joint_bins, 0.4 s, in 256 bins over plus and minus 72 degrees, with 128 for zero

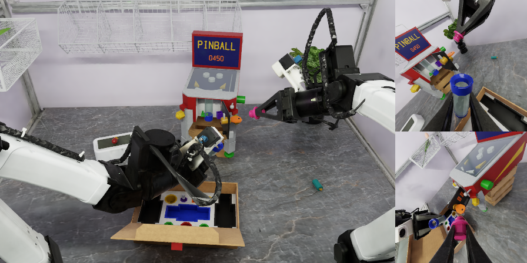R joints 5 68 58 -34 -50 0, 297 -154 258, 42 79 -44, 59 -61 -53, 19. L joints -63 75 30 32 -20 24, 231 -23 190, 72 -66 -22, -68 -58 -46, 24. Camera -357 22 678, 81 -3 -58, -4 -100 0

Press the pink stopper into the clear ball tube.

141 122 134 113 144 160 20 127 127 129 127 128 128 36
